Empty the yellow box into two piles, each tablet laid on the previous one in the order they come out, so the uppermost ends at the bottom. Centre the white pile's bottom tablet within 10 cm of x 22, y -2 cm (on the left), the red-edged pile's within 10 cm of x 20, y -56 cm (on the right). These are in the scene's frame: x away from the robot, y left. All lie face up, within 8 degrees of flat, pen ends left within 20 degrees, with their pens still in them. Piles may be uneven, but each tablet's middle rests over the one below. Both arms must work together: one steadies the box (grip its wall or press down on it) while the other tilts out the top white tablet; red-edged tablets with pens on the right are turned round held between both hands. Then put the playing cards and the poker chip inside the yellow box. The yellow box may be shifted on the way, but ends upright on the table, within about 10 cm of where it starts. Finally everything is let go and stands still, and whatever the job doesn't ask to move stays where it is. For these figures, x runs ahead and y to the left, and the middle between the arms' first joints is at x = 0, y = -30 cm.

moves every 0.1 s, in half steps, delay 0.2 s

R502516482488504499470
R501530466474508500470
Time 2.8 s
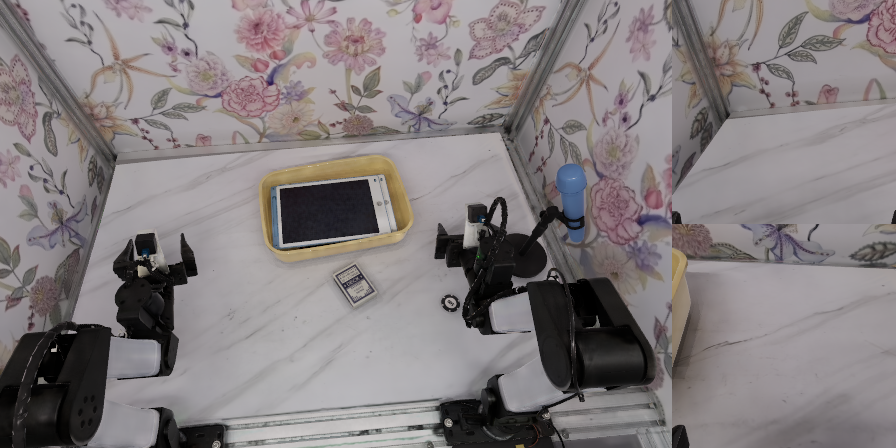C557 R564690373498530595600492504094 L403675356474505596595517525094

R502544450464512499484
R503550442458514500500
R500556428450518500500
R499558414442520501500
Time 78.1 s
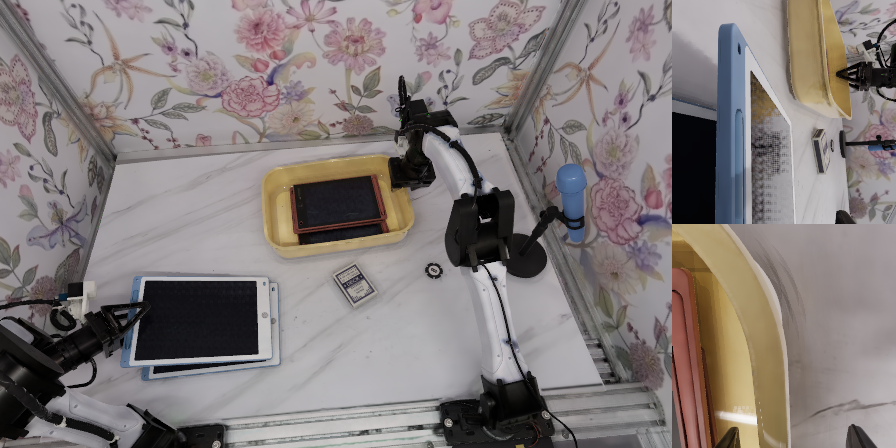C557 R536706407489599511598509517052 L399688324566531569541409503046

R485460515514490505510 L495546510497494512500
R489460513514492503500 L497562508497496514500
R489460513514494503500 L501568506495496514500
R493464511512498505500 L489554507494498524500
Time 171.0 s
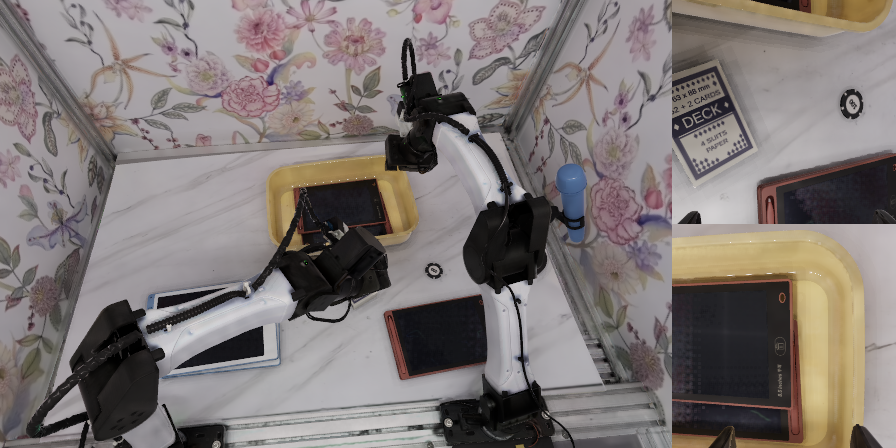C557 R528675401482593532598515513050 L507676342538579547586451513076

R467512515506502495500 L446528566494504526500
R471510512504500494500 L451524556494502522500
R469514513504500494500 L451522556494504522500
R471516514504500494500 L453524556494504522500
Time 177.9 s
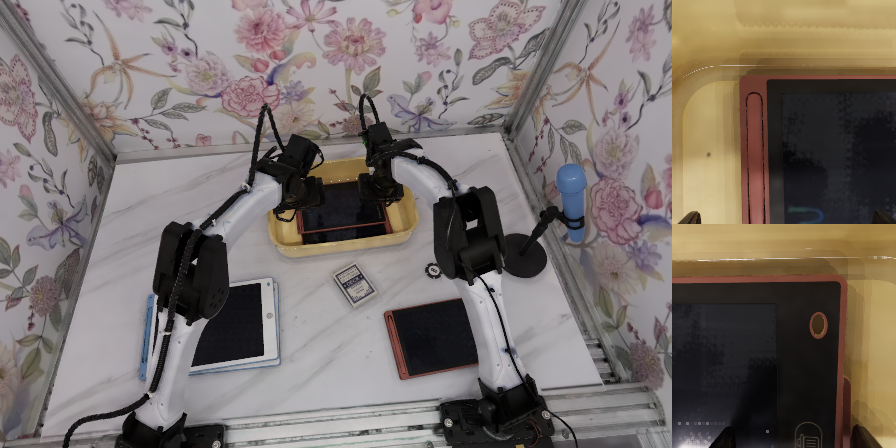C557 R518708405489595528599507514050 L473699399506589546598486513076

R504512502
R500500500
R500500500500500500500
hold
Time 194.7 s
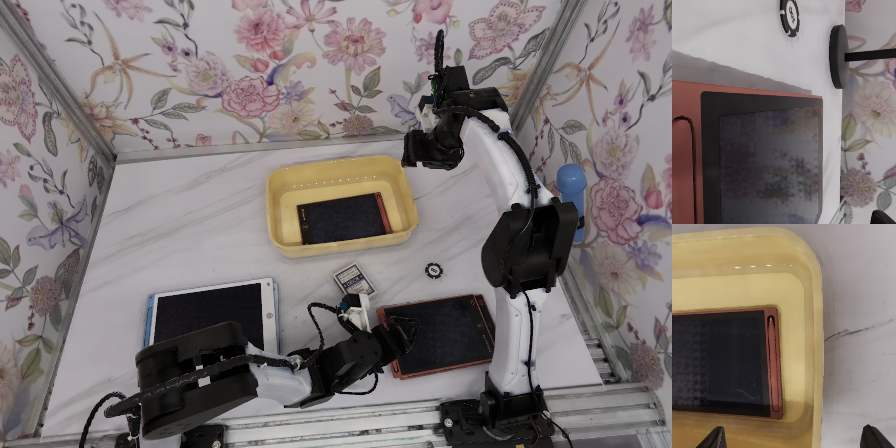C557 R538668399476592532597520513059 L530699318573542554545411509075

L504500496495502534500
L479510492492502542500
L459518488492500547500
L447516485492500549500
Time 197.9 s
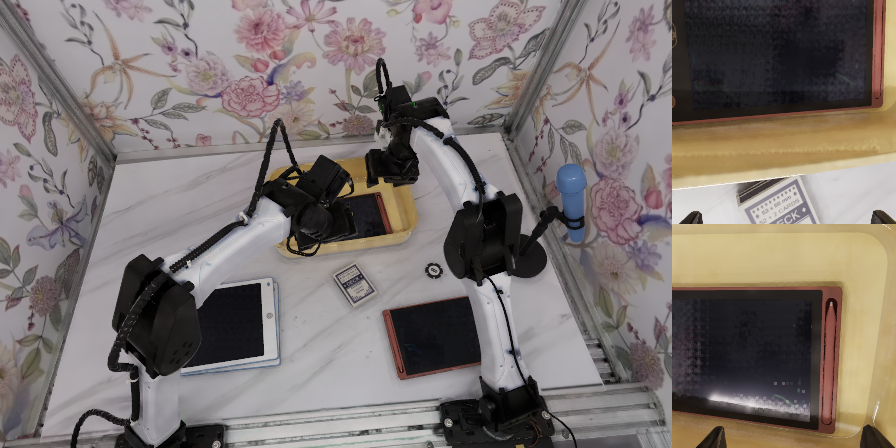C557 R520683396479596516597518518059 L491680368524591535594469516075

R498558496492496495500 L452504564489504509500
R500558496492496495500 L459524555483506507500
R502552500496496498500 L464540547482506502500
R504550498496496498500 L467550535478506500500
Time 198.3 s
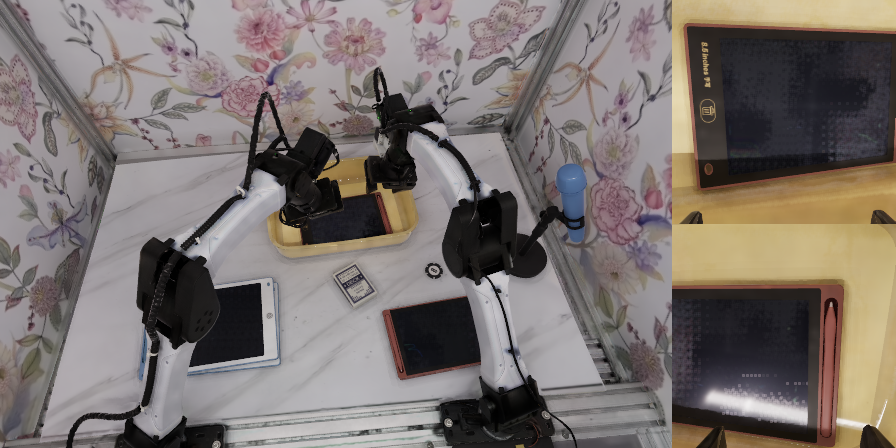C557 R520690396481597513597517517059 L484682382519592534595475517075

R504540496496496498500 L479534514482506498500
R502528500 L488528503486504497500
R502526500498496498500 L495524492486504495500
R504532494496496498500 L498524496489502493500
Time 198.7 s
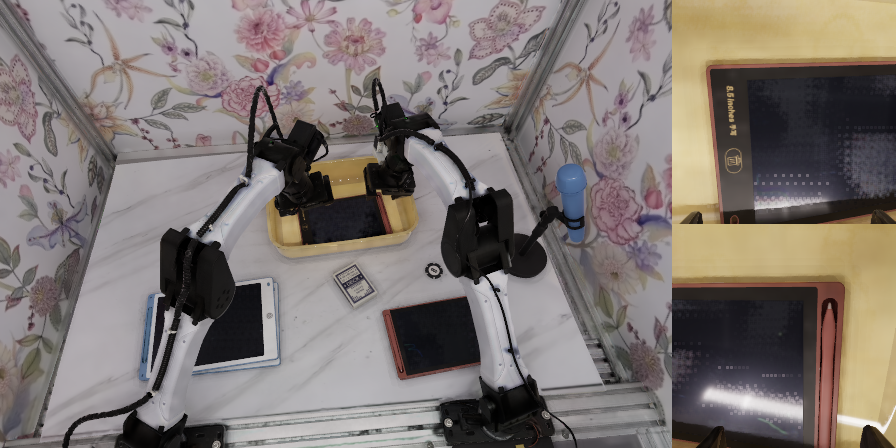C557 R520694396481597512597517517059 L479690388517595525596479517075

R505532492494496497500 L496530498489500493500
R505530492494496497500 L494528501490500495500
R503526492494496497500 L494520501493498493500
R504524494496496498500 L496518502493498493500
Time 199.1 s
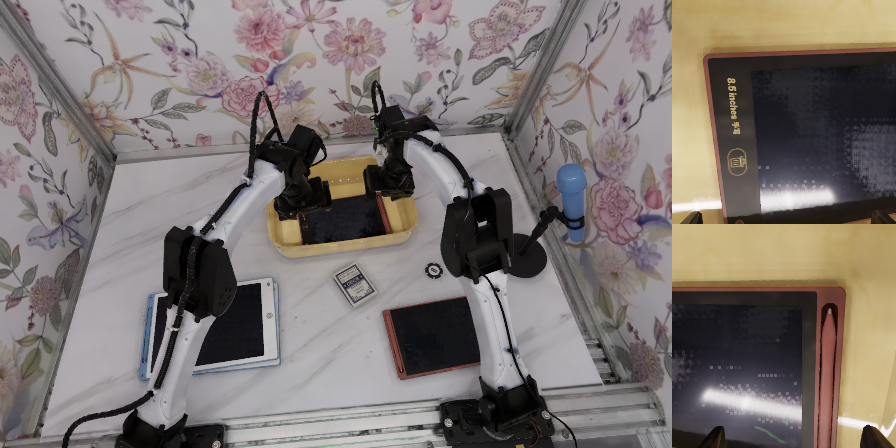C557 R520697396481598511597517517059 L479695387518596521596478516075

R505524492496496498500 L496516502493498493500
R505522492496496498500 L496520502492498495500
R505524492494496497500 L496520504494498496500
R504520494496496498500 L498510504496498496500
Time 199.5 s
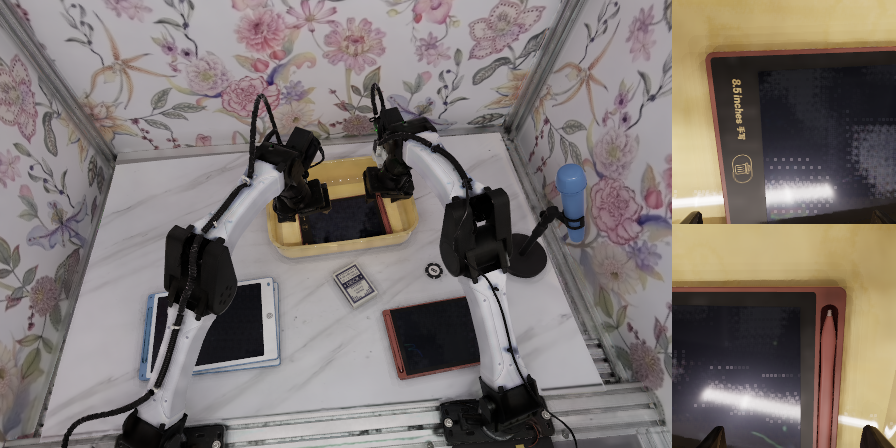C557 R520698396482598510597516517059 L478698387519597518596478517075

R504518494496496498500 L500500504499498494500
R504514494 L500496504499498494500
R504512494 L500496504499498494500
R504512494 L500496504
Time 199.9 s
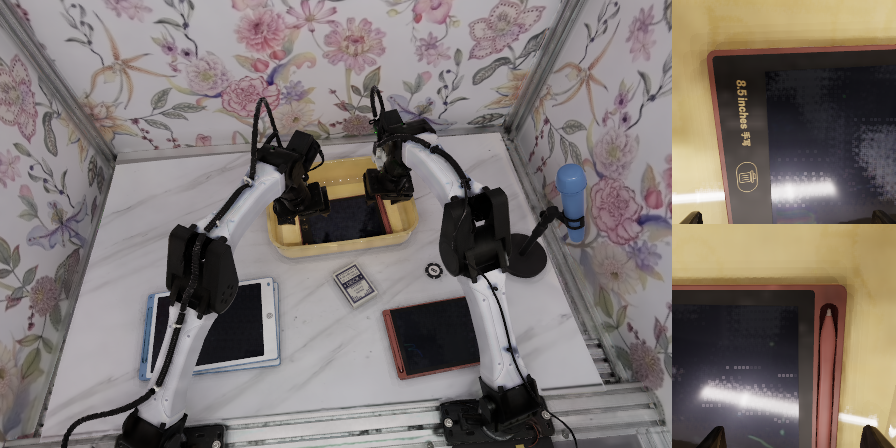C557 R520700396482598509597516517059 L478699387519597517596479517075

R504512494 L498496504
R504508494 L498498504
R502504498 L500498504
hold
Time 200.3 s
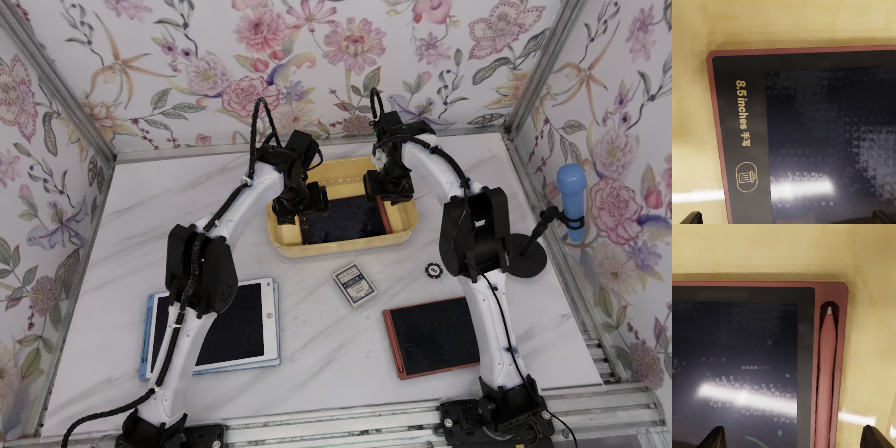C557 R520701395482598508597516519059 L477699387520597516596477518075

L504498502
L504498500
hold
hold
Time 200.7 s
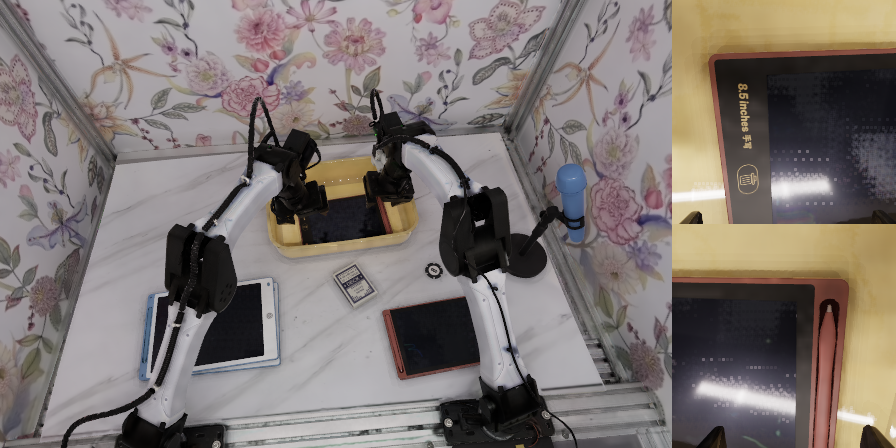C557 R520701395483598508597516519059 L477699388521596516596476518075

hold
R502514500 L502514500
R502526500 L502526500
R502534500 L502534500
R500522502 L500530496
R499516506 L502524498
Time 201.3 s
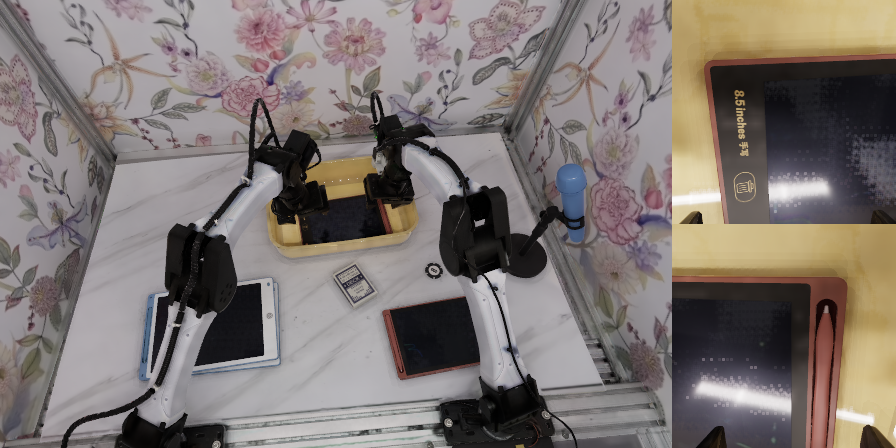C557 R521704394483598507597515518059 L478702388521596516595476518075

R497514506 L502522498
R500518504 L500524496
R500516504 L500526496
R500518502 L501528494
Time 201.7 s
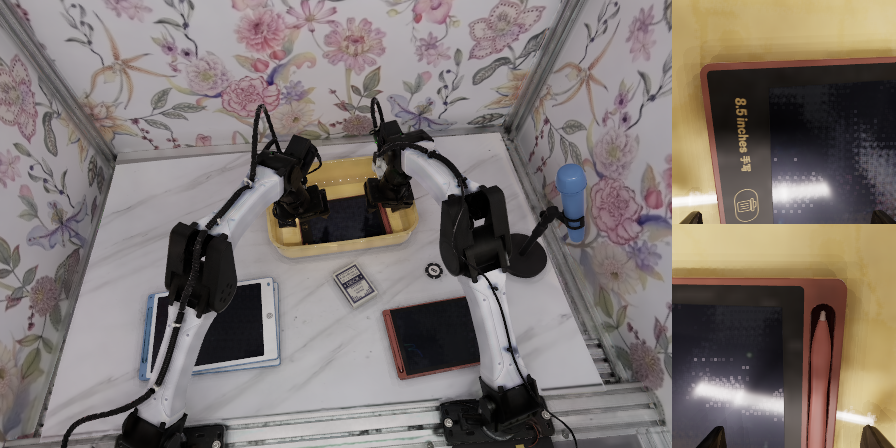C557 R521707395483598507597516519059 L478704389521596517595476518075

R500520502 L501526494
R500516500 L501520494
R500508502 L501514494
R500508502 L501508494
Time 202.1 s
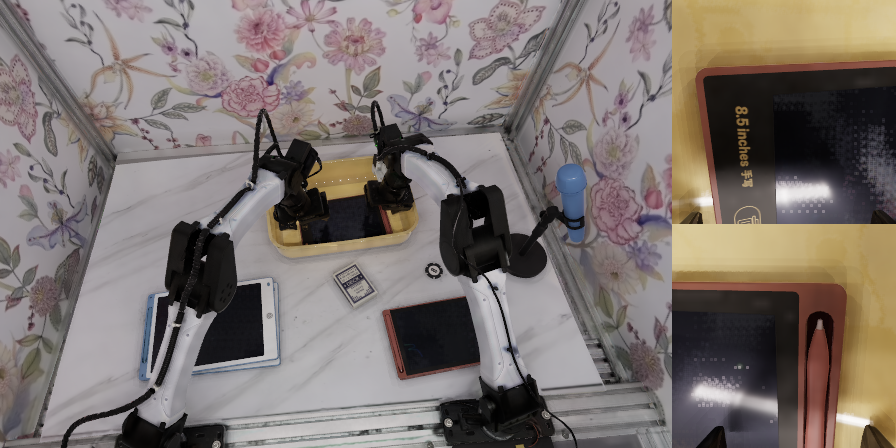C557 R521709395483598508597516519059 L478707389521596517595476518075

R500508502 L501508494
R500508502 L501508494
R500508502 L499510492
R500508502 L499508492
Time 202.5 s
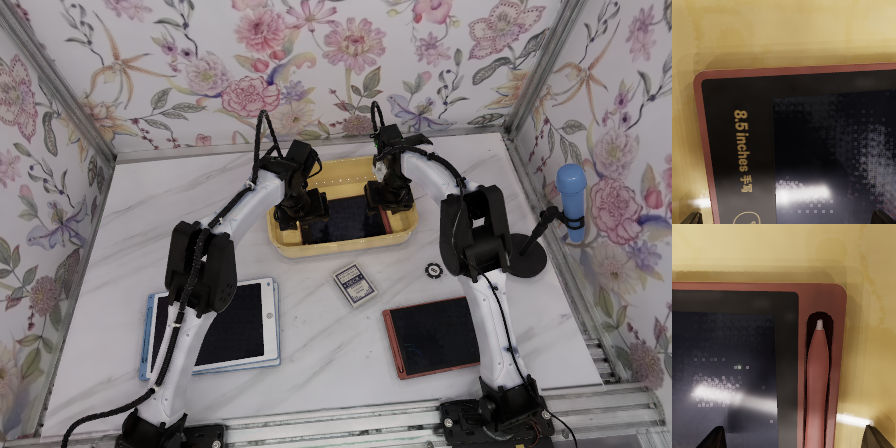C557 R521709395483598508597516519059 L478707389522596517595475518075

R500508502 L497508494
R484504499500498502500 L516502495498502498500
R468504495500496504500 L535496495501504492500
R452500494499494506500 L552490500503506488500
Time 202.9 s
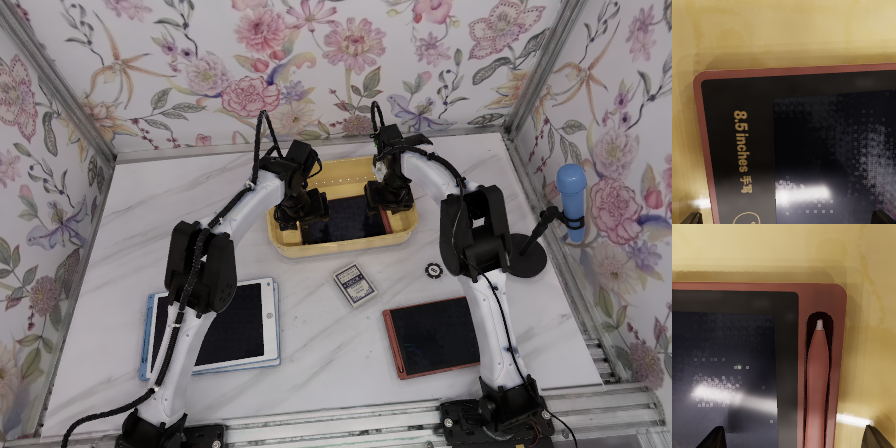C557 R521709395483598508597516519059 L478707389522596517595475518075

R442498493499494508500 L568484502506508482500
R436494499503492514500 L570478508510510477500
R434490500504492520500 L561472513512510473500
R433476504516494523500 L559462515519508469500
R433462508528496528500 L559454517523508466500
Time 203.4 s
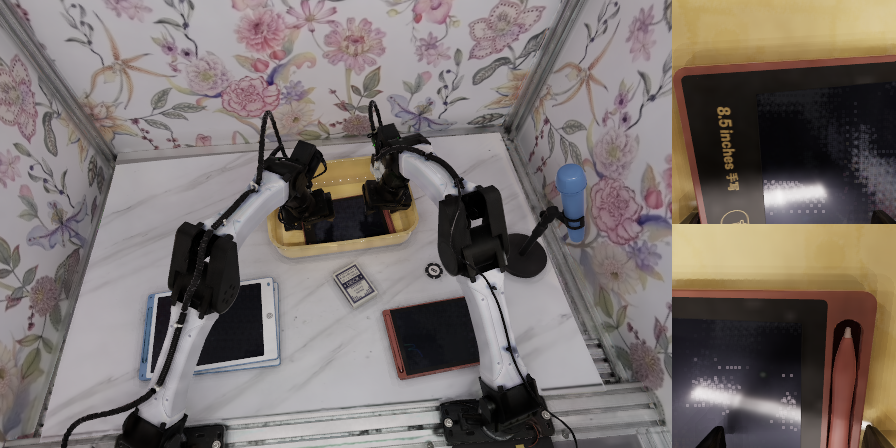C557 R520709396483598508597515519059 L481707389524596518595473517075

R436456493528498528500 L561446513526508460500
R442448479524498528500 L563438511526508456500
R444422469508498527500 L565426514523512448500
R447396463496496526500 L565416516521514442500
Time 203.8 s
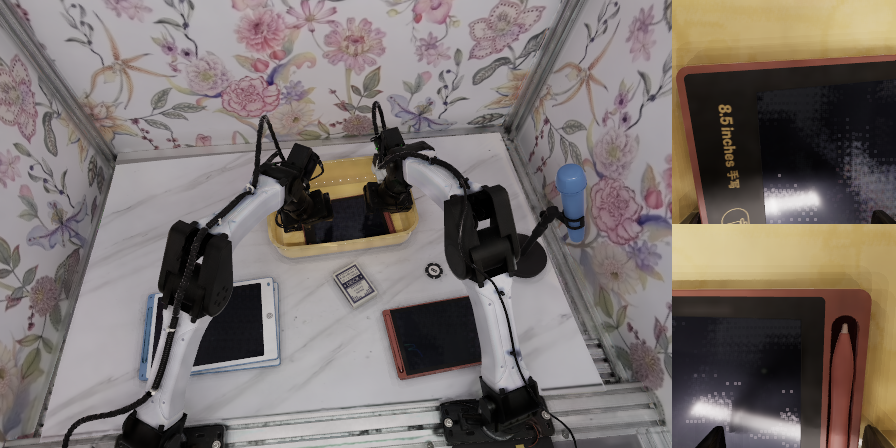C557 R520709396480596517597516519059 L481706388527593523593468516075

R445384467490496525500 L565412516519516441500
R441372481496494528500 L561412515519516447500
R441376489502494528500 L559414515520516454500
R441390489504494528500 L557414513520514460500
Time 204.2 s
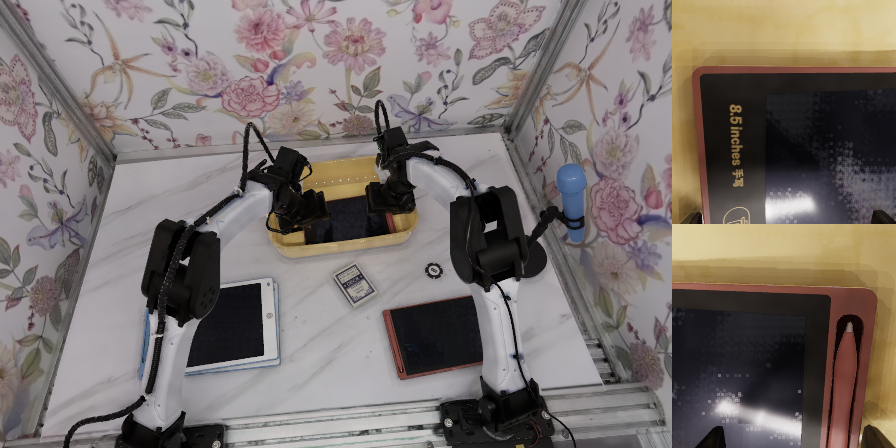C557 R521703393480597516597518517060 L480705388541587525587454517075

R441402487504494528500 L555416513519514464500
R441408489504494528500 L553416511519514467500
R443410489506494529500 L551416510519514469500
R443414491506494527500 L549416510521514470500
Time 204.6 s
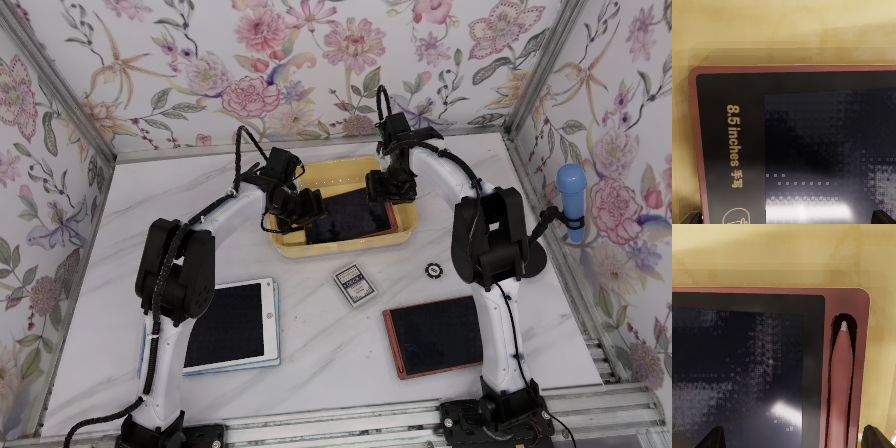C557 R520696395478596517597520516060 L480704389547584526584448517075

R443418489504494526500 L547416510521512472500
R445416489506494527500 L545416510521512472500
R445422489506494525500 L543414510518512473500
R449434486502494522500 L543416510518512473500
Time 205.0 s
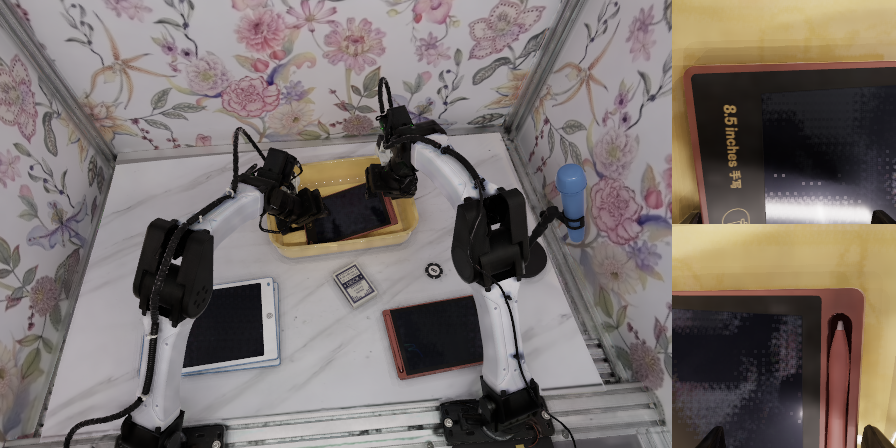C557 R519692396475595519596522516060 L481704389550583526582446517075

R449436484502492522500 L543416510518512475500
R449438484502492522500 L543416512520512476500
R451448482502492520500 L541416512520512478500
R453450482500494520500 L541416512520512478500
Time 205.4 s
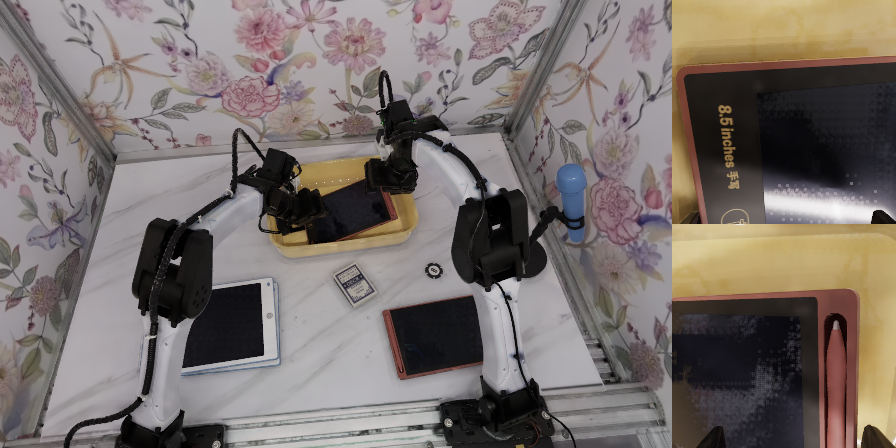C557 R519690397474595520596523517060 L481704389551582526581444517075

R451450482500492520500 L541418514520510478500
R453452482500492520500 L539424513518510479500
R450458478500492520500 L539438509516510481500
R446462475498490520500 L539452509513510483500
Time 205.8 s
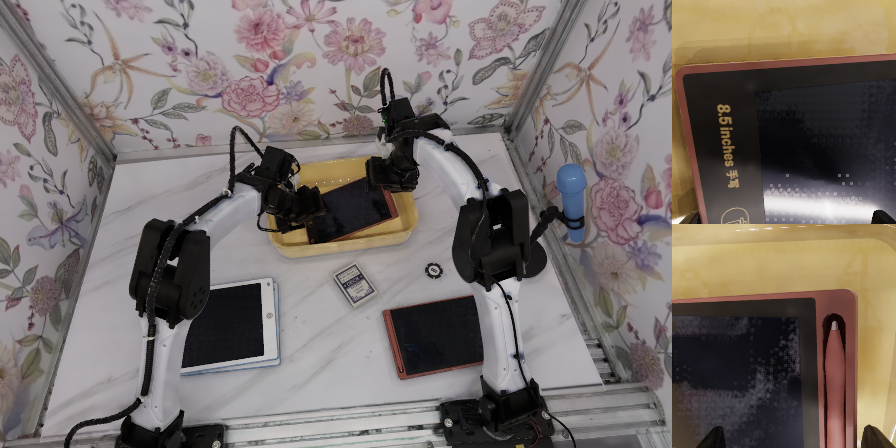C557 R520688398474594521596523516060 L481700389552581528580443515076

R444462473498490520500 L538458507512510483500
R444462473498490520500 L538460507512510483500
R454458476496488524500 L555456513512512481500
R462456477496486528500 L573454518512512477500
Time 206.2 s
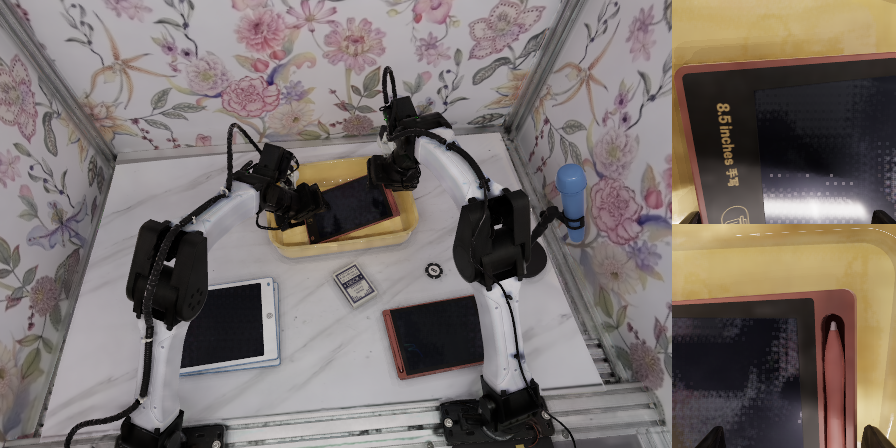C557 R520688398474594521596523516060 L481699389553580528580442515076

R487454485495488532500 L598458527510512479500
R509454493495488536500 L620466530508514483500
R493456487495486536500 L611488520505514486500
R485454489497484538500 L614514508499514490500
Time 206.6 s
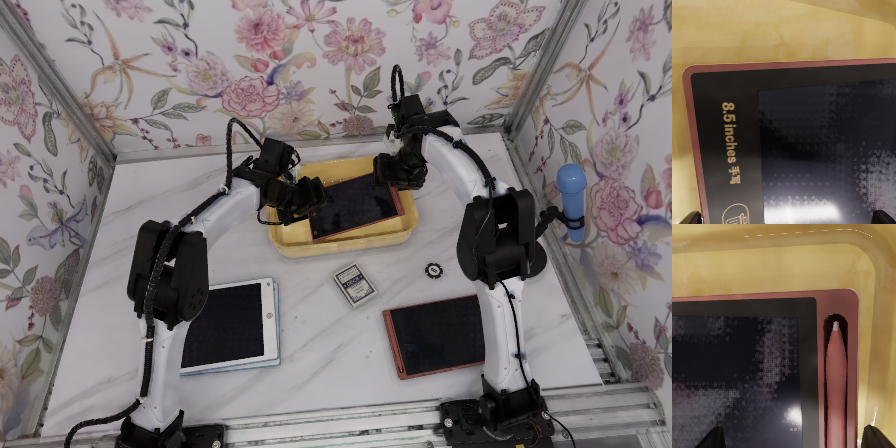C557 R528688400473594520596525512060 L486692394556576532577438512076

R479452492499482540500 L610528503497512494500
R464452493501482538500 L598528508496510496500
R468460497503484540500 L584544503500504500500
R470474495503484538500 L569560496501498506500
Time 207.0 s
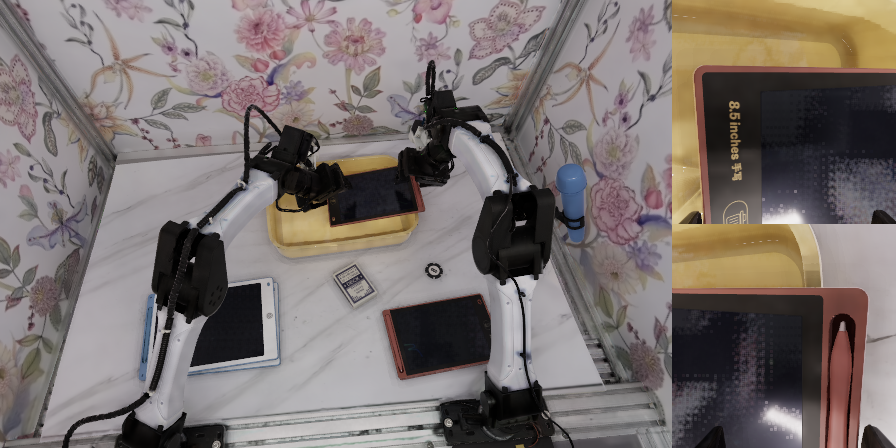C557 R539686402469593521595529509060 L497690400560573533575435508076

R476482494502486542500 L557580491499494512500
R488488495501488540500 L551596490497494516500
R498480498500488544500 L513572489492498517500
R500468504502488546500 L479546492490500517500
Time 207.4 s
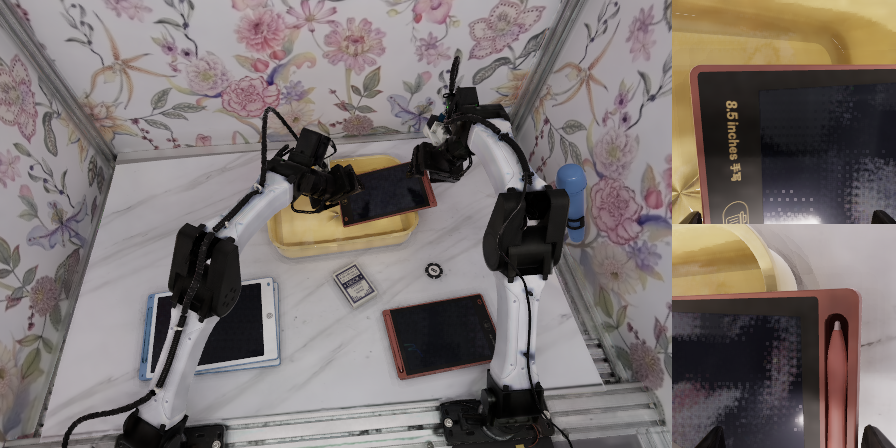C557 R545687403461590522592538508060 L503694398557575534577437509076

R500472504503490540500 L456522500493498515500
R500486504501492536500 L439528507495498514500
R500494500499494532500 L427540508493496511500
R500500500500496528500 L421544507493494513500
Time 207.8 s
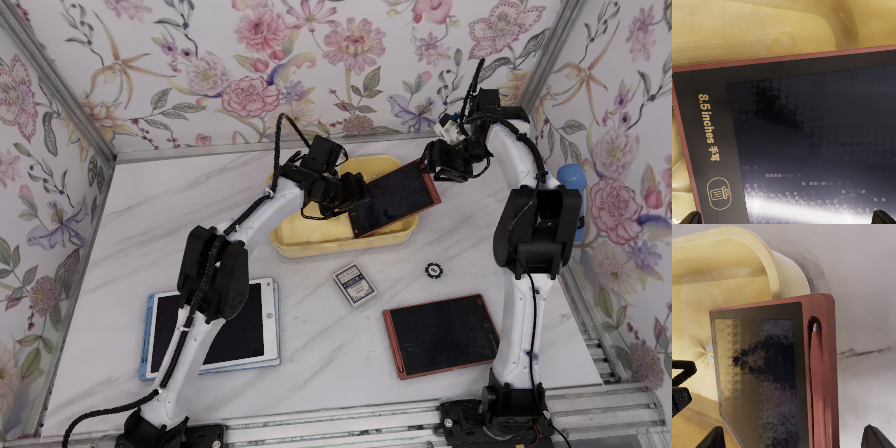C557 R546684404446581522584553511060 L507696396557576531578438508076

R510506501498498528500 L431546510495492514500
R512512501497498530500 L449546508497494514500
R508514499496498524500 L462542503497494514500
R508518499496498520500 L466540499495494514500
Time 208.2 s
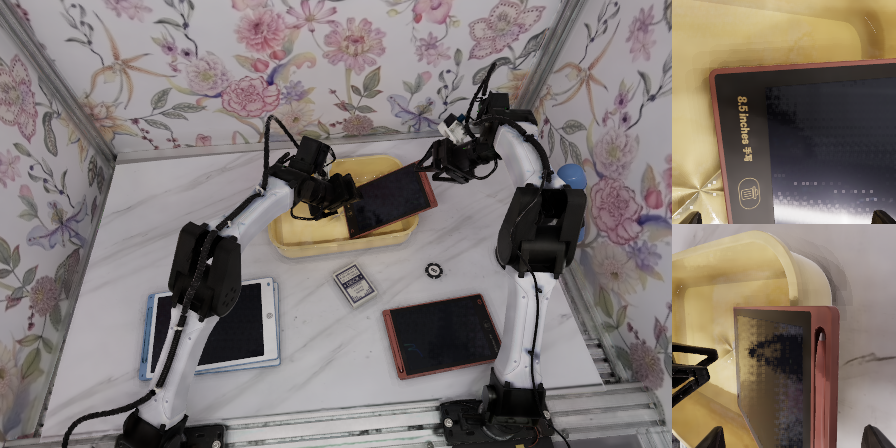C557 R547683405434572521575565512060 L500699397557576531578438509076

R506516497497498516500 L466540499495494516500
R508516497497498514500 L464540499495494516500
R512518497495500512500 L464542499493494515500
R514520499495500512500 L464546497493494515500
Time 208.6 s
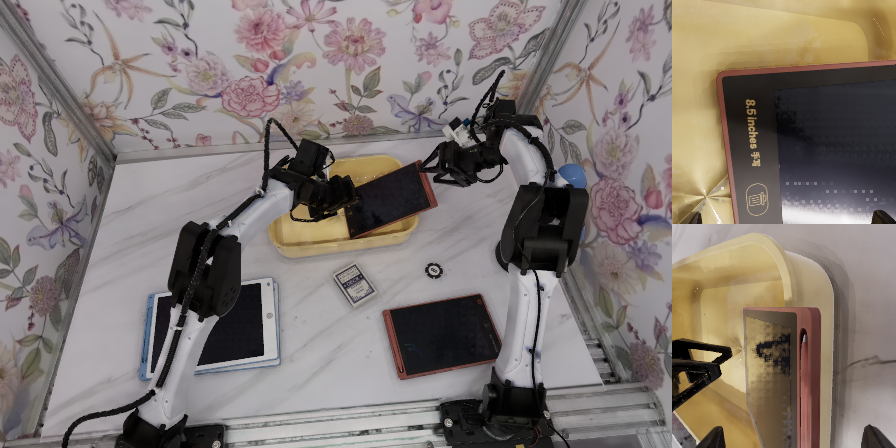C557 R548685405428567520570571510060 L500700397558576531578438509076

R510516497495500508500 L464544497493494515500
R506510497497500506500 L464544497493494515500
R502504496 L464542497493494515500
R500502496 L464540497493494515500
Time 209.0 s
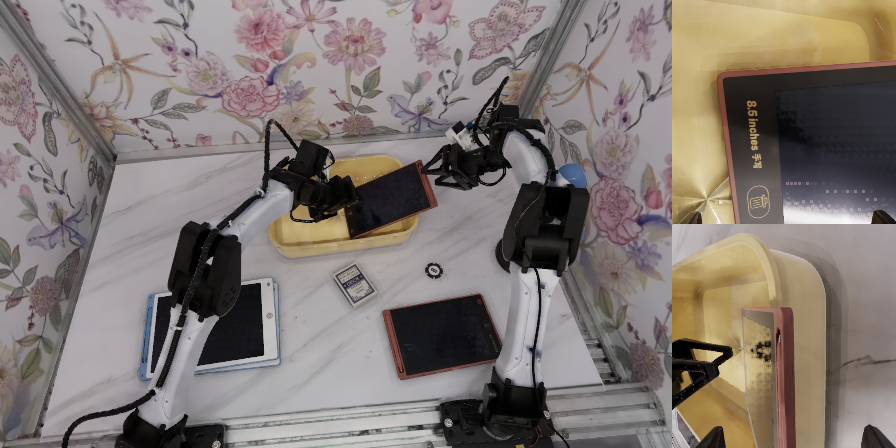C557 R549687405427565519567573509060 L500700397558576531578438509076

R502502496 L464538499493494515500
R502500496 L468532499493494513500
R502500496 L476526498495496510500
L486522499496498506500
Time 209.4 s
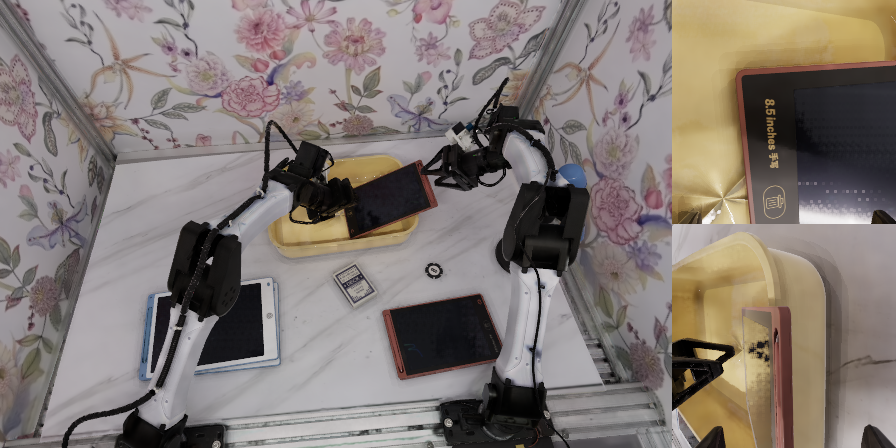C557 R549687405426565519567574509060 L498702397554578531580441510076

L494518496
L500512496
L502510498
L502510498
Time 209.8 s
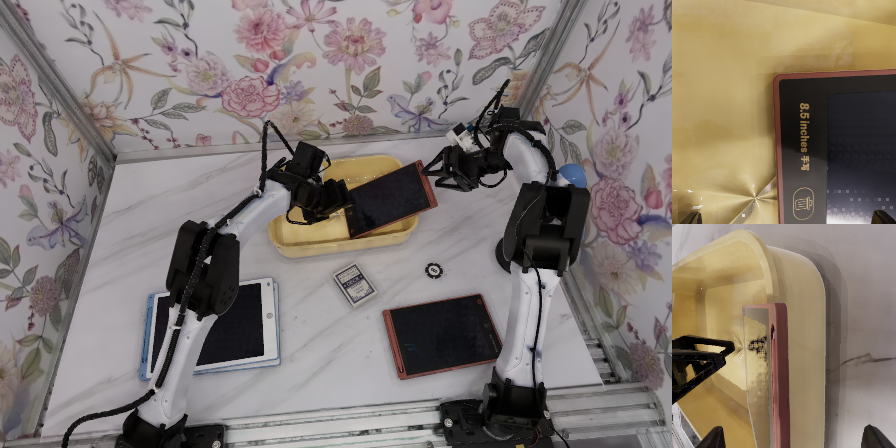C557 R550687405426564519566574508060 L496704397552580530581443512076

L502510498
L502510498
L502508498
L502508498
L502508498
L502508498
L502508498
L502508500
L502508500
L502508498
L502508498
L500508498
L500508498
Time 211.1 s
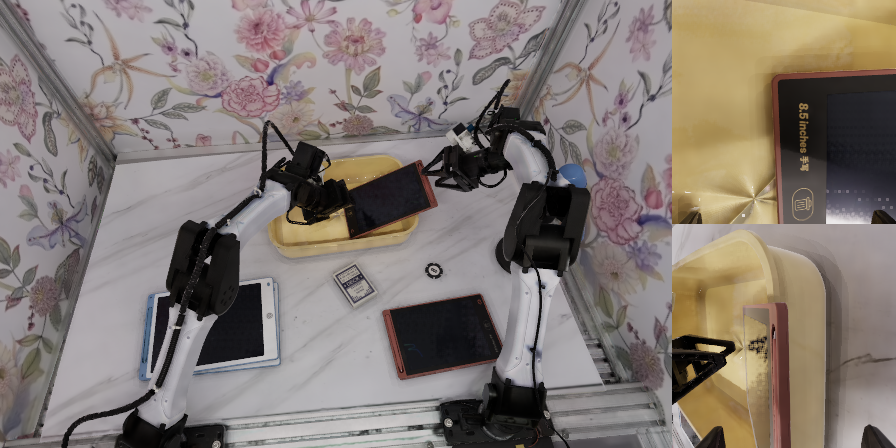C557 R550687405426564519566574509060 L496704397552580531581442512076

R488498501501500512500 L516506497500496502500
R474500502502500526500 L532506499502494502500
R468502501501500532500 L544506500502492504500
R468496503501500532500 L551506496504494504500
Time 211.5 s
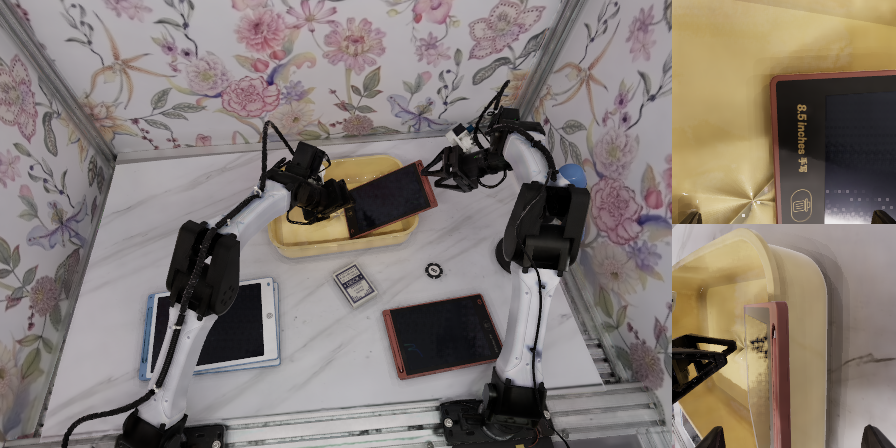C557 R548689404423561518563577508060 L496704397553579531580442512076

R471488506504500526500 L549506490502496504500
R476490504502500522500 L537506487
R480494500500502518500 L529506488
R482494500499502514500 L525506488
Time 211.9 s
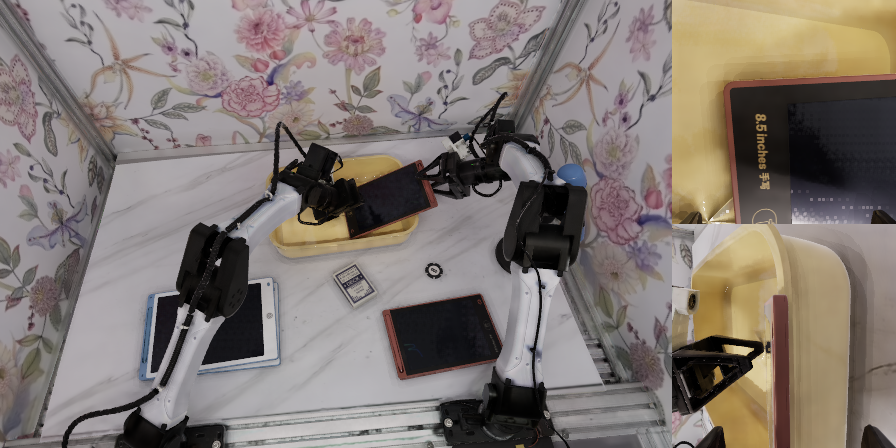C557 R545690403416552518554584507060 L502704398551579534581442511075

R484494501499500512500 L523506486498496504500
R486486503501500510500 L523506484
R484490499501500510500 L525506484
R484494497499500508500 L523504484
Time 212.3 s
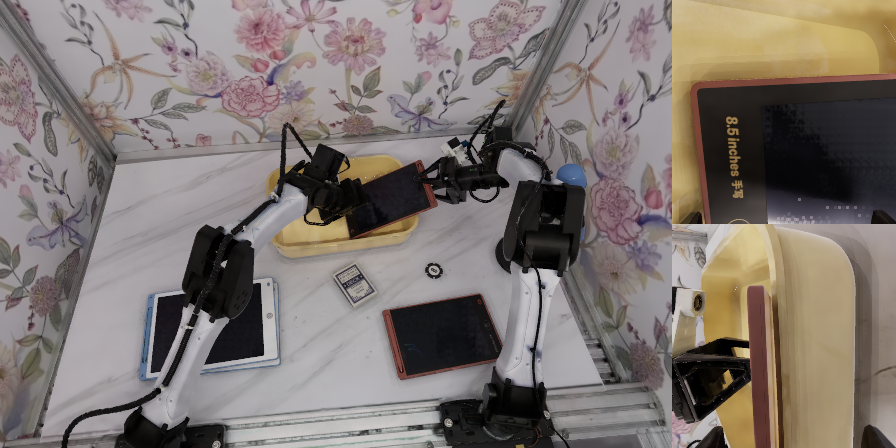C557 R544692403414547518548587505060 L505704398551578536581442511075

R486490499 L521504484
R490480505 L516504481
R490480505 L516506481
R490480503 L516504481
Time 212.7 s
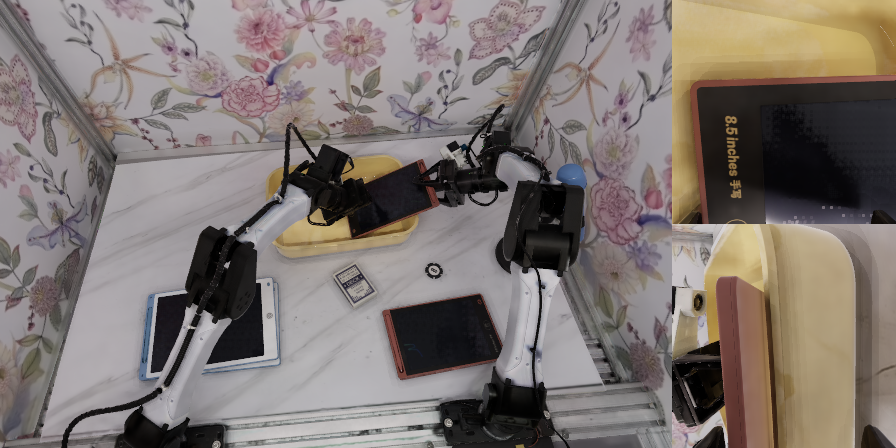C557 R543694402412545518546589503060 L507704399550578537581443512075

R490480503 L516504481
R490482503 L514504481
R492482503 L512504483
R494484503 L507504487
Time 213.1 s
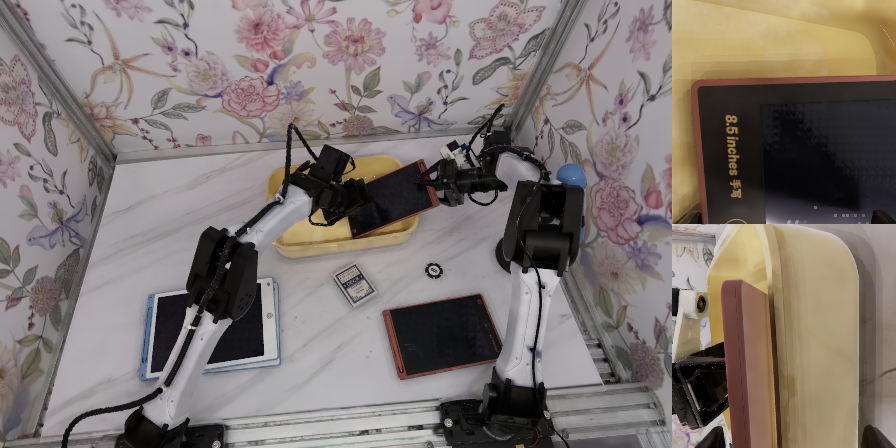C557 R543693402412544518545589503060 L507704398549579537581443512075

R498486504 L503504488
R502488504 L503504490
R502492502 L503504490
R502496502 L503504490
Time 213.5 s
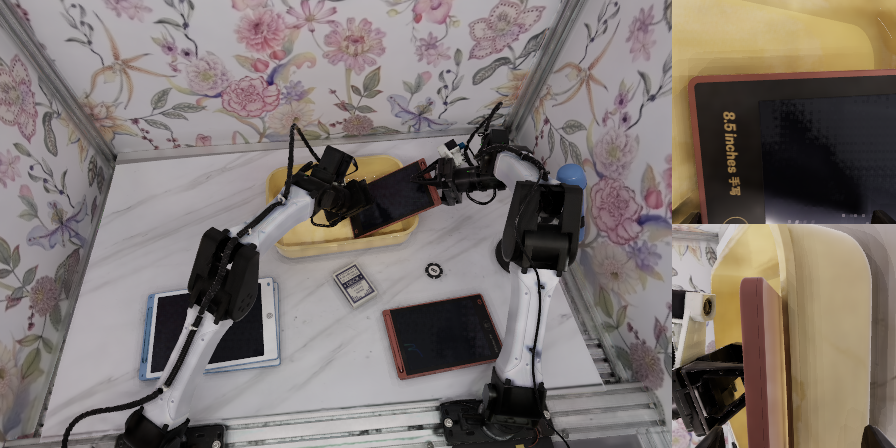C557 R542692402412543518545589504060 L508704398549579537581443512075

L501504492
L501504492
L501504494
L501504494
L501504494
R502502500500500500460 L497506494498500500508
R502502500500500500460 L494506496498498502508
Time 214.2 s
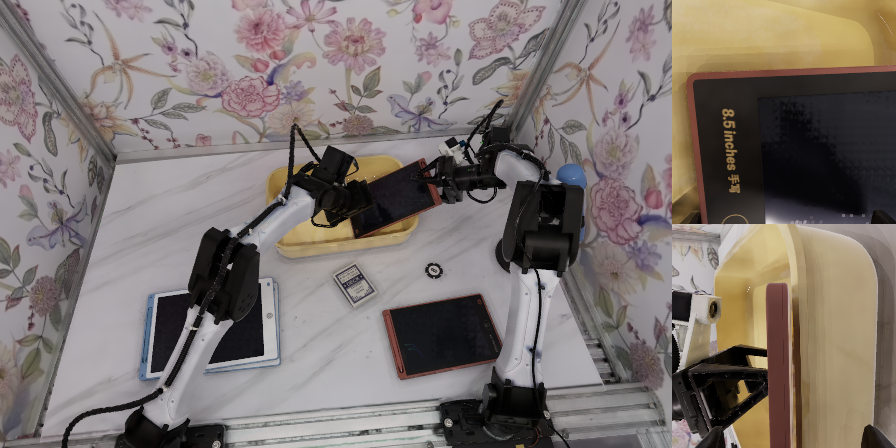C557 R542691403412543518545589505060 L508704397549579537582443512075

R502502500500500500460 L487478491498490502505
R500502500500500500479 L479452488499482506500
R500504500500500500492 L473428486499476506500
R502506498498500500495 L469400491505474506500
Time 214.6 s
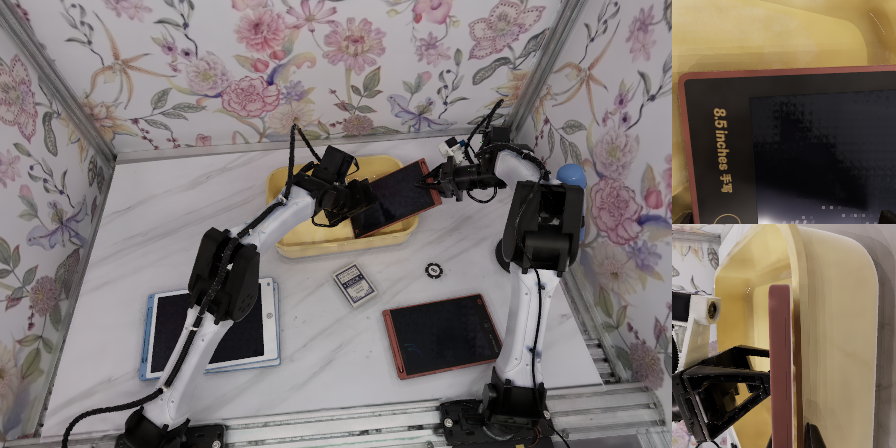C557 R542690403411543518544590506005 L509703396549579536581443514082

R502504498 L465370505514470503500
R500504498 L460340521522468500500
L465344535528472496500
R500504498 L472356544533480495500
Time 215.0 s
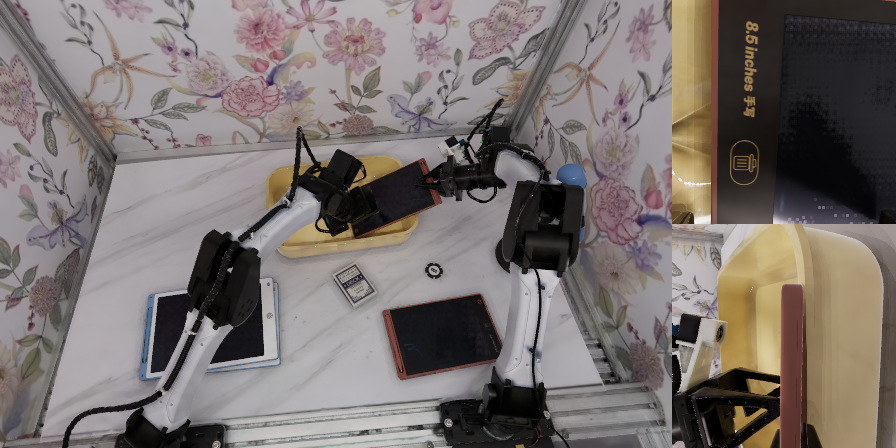C557 R542690403411543518544590506005 L508702388541585532583450526082

R500492498497500506496 L478344542535478489500
R500492498497500506496 L482358543535480489500
R500492498497500506496 L484360543535484489500
R498482498497500510496 L485340539537480485500
